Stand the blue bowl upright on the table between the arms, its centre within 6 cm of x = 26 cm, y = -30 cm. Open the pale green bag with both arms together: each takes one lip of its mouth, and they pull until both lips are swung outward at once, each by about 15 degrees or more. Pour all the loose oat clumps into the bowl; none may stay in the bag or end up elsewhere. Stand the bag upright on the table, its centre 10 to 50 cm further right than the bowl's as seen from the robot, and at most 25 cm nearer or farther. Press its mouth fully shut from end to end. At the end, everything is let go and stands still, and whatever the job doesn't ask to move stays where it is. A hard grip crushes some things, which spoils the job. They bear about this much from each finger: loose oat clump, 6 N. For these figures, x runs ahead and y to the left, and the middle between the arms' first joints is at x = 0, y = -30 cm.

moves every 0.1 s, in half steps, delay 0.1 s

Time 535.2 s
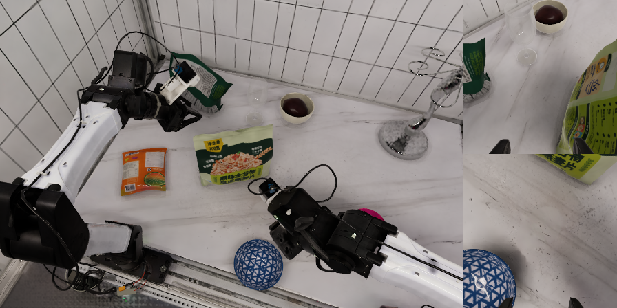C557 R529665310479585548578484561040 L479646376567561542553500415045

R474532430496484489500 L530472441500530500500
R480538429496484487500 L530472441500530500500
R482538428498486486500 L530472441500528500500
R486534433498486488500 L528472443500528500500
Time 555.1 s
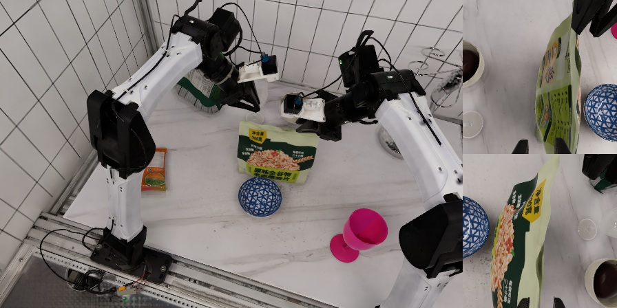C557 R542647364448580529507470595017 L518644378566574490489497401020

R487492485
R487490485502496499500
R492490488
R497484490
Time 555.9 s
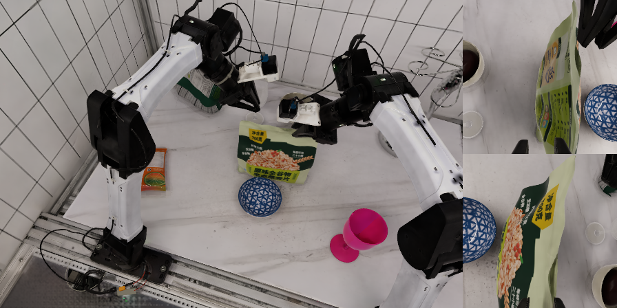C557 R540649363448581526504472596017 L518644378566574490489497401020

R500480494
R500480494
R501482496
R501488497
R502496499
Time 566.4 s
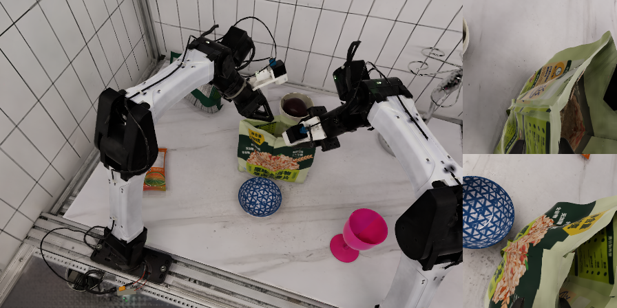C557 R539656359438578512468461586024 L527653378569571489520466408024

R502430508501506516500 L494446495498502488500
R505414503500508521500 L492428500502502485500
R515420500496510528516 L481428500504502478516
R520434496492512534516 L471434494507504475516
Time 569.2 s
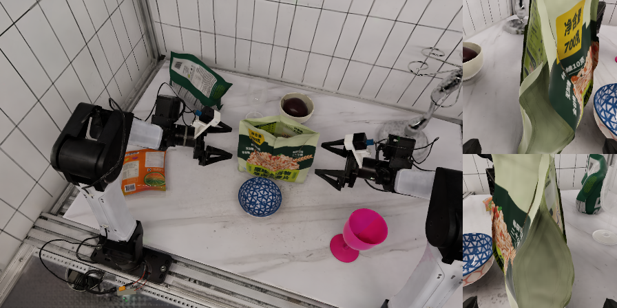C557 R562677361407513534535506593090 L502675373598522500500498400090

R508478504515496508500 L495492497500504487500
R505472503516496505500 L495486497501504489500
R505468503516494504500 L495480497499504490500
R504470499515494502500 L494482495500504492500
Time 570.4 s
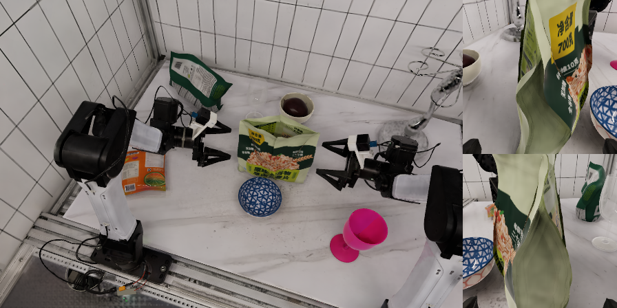C557 R562676362406508533534504594090 L501675373599517498498498400090

R501492502
R500492500 L501496502
R500494500 L501496504
L501496504
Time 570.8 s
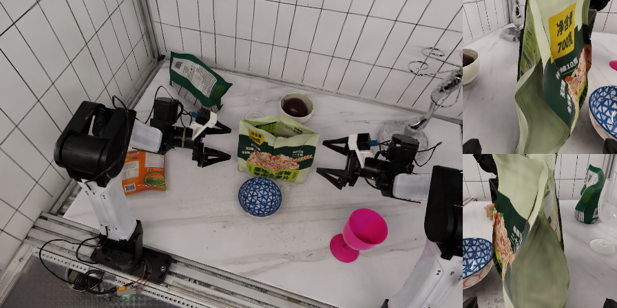C557 R562674362406507533534501594090 L501675372599517498498497400090

L501496504
R500504500 L499496504
hold
hold
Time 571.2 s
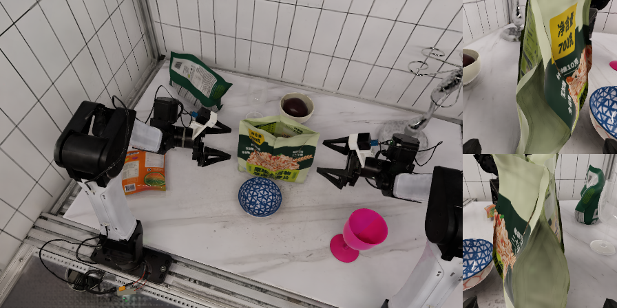C557 R562674362406507533534502594090 L501675373599517498498497400090

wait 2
R496510501500498500500 L504506499502502499500
R490516503500494500500 L508512498500506500500
R481534506500484500500 L520528496500514500500
R471554507498476501500 L529544491498520501500
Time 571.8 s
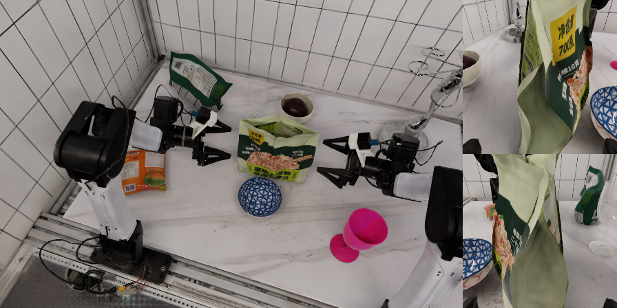C557 R563674363406508533533499594090 L501674373599517497497500400090

R456574499493474504500 L540558481494524502500
R446584481485474507500 L545562469492524502500
R456570472483480507500 L535544472494520500500
R462548480489486505500 L532534475496514499500
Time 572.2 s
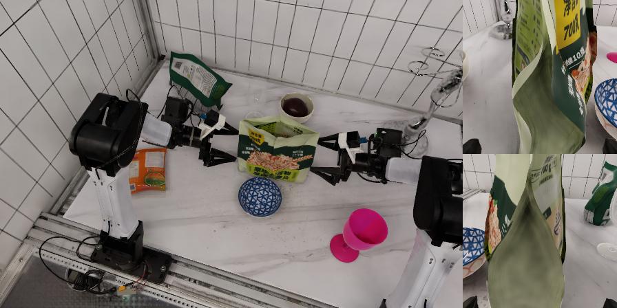C557 R558680366403509523523497597090 L507680373598518489489500401090

R468532485494490506500 L531528480495510497500
R467530487494492506500 L533528479495508497500
R469534487492492507500 L530528480494506500500
R473536487489494505500 L524528482492504500500
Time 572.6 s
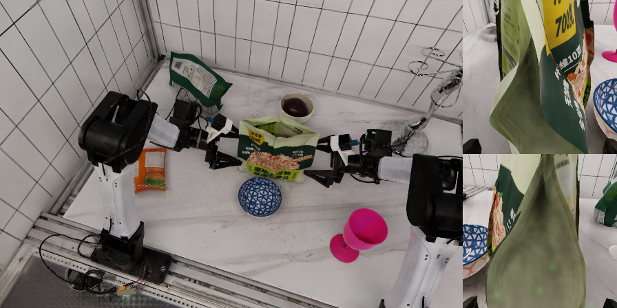C557 R554682365402509520520496598090 L511682372597517485484502401090

R476534489489494505500 L520532483490502503500
R479534488489494504500 L518536484490502503500
R486528490487498504500 L509530489489498505500
R493522492487502504500 L502522493489494505500
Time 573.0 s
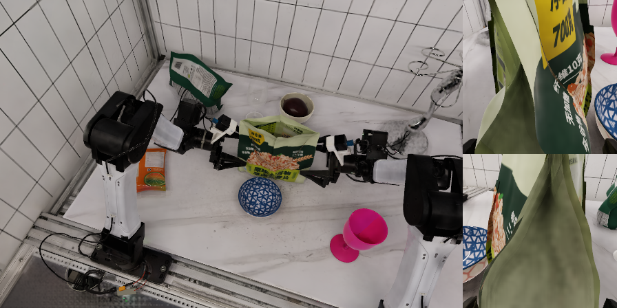C557 R551683365402508519518496598090 L514682371597516483482503402090

R495524491487502504460 L498520494491494505460
R496522493489502504460 L500520492491496505460
R496520495492500502460 L502518493495498504460
R495520497492500502460 L502518493495498504460
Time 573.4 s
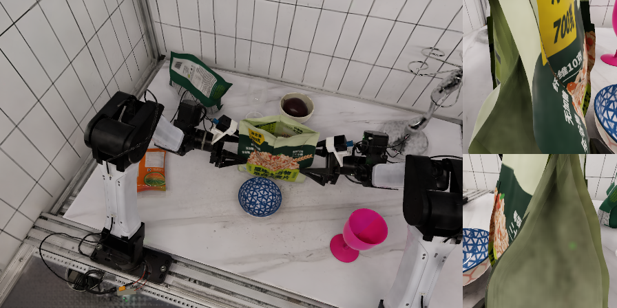C557 R551683365402507519519498598072 L514682371597516483483501401068

R495520497492500500460 L503518495495496504460
R495520497492500500490 L502518493495496504460
R497518497492500500490 L501516496495496504490
R497518497492500500490 L501516497495496504490
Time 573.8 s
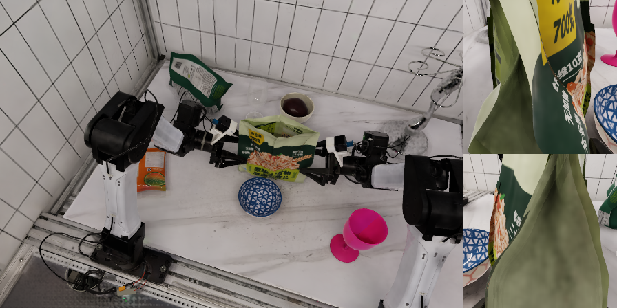C557 R551683365402506519519498598072 L514682371598515484484501401068

R497518497492500500490 L501516497495498506490
R497518497491502499490 L501516497495498504490
R497518497493502498490 L501514497495500504490
R497518497493502498490 L501514497495500504490
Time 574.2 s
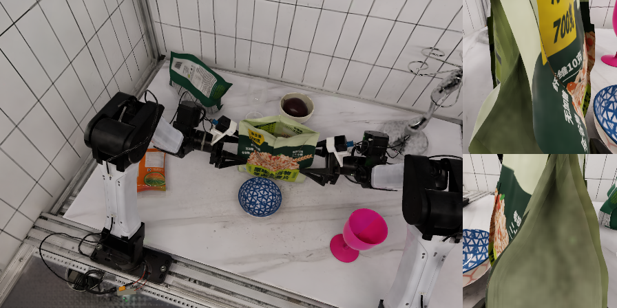C557 R551683365402506519519498598072 L514682371598515484484501401068

R497518497493502498490 L501514497495500504490
R497518497493502498490 L501514497495500504490
R501480504497500499490 L502478506499500503490
R504442513502500499490 L500444515502500499490
R503440516512500498490 L501442516512500498490
R503440516524500497490 L500442519524500495490
R503436522544502493490 L499438525543500489490
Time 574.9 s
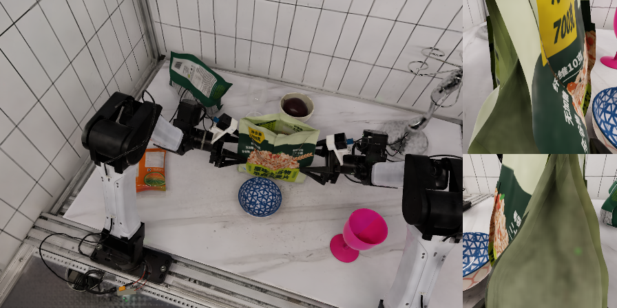C557 R551683365402506518518503598072 L514681371597517484485496401068

R503428529560502490490 L499432532558502486490
R502426533574500488490 L498428534572502484490
R499424538582500487490 L499428536580502481490
R495428539586498486490 L494432535584502480490
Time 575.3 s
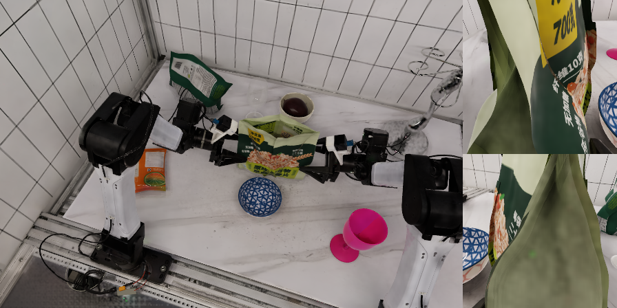C557 R551682366402506519518489598072 L514681372597519487485510402068

R495434539588498487490 L492436534586502480490
R493440538591496489490 L490444530588502479490
R491448532589494489490 L489450524586502482490
R490454528589494489490 L487454519586502482490
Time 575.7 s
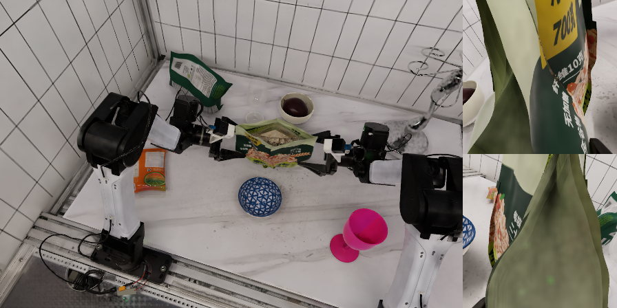C557 R550680370402506520516462591072 L513679375598518493487538408068

R491456524589494489490 L486456515586502482490
R491460518589494489490 L486460510588504481490
R490462516589494491490 L486466509588504481490
R492464515591494491490 L488468508588506481490
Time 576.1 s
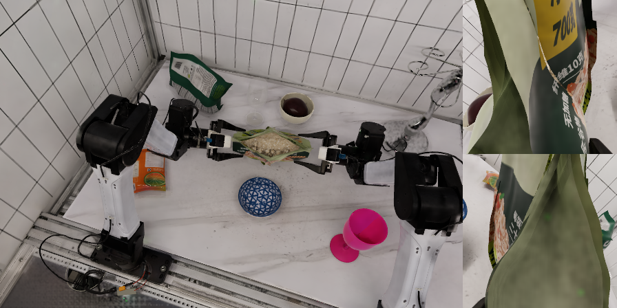C557 R548681372402505520513438577072 L511680376599516500490562422068

R494464514591492491490 L488468508589508483490
R495460512591494491490 L490464507589508483490
R497458511591494491490 L491462505590508485490
R498452507589494491490 L494458502588510485490
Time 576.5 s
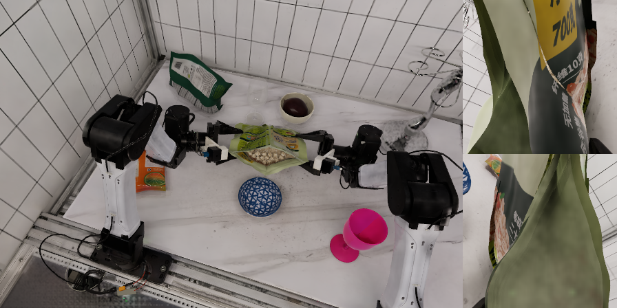C557 R547683374402503520509418557072 L509682377599513506493581442068

R499446504589494491490 L494450502588510485490
R502436506587494490490 L496444501584512487490
R501434504583494491490 L496440501582512487490
R501432502579492490490 L496440499576510487490
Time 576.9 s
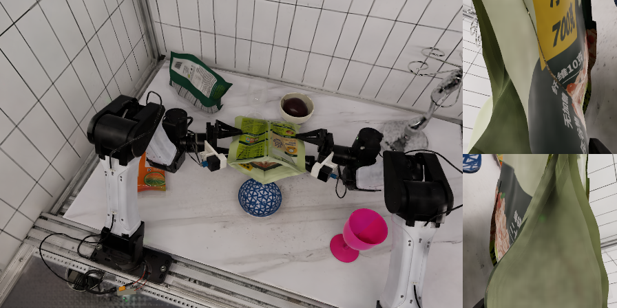C557 R547682374402501520506406533071 L509681378599508508495594466068

R500432500575492491490 L494438495574510488490
R501432496570492491490 L495440491570510489490
R500430492569494491490 L494438487568512489490
R500430487567494492490 L495436485564512491490
